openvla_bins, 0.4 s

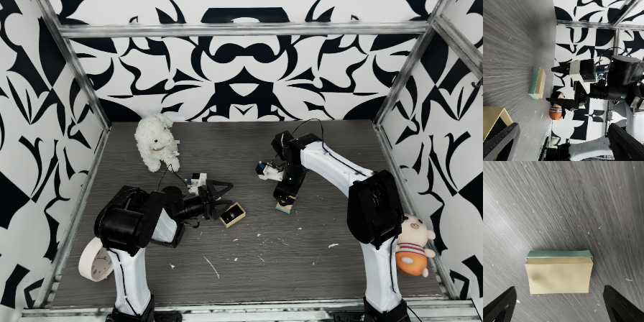R 153 104 947, -2 57 82, 43 -73 53, 90. L -40 107 894, 91 -28 30, 5 -65 -76, 90. Camera 876, 1 -60 -80

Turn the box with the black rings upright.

128 128 128 128 128 128 255 128 129 128 127 128 130 255
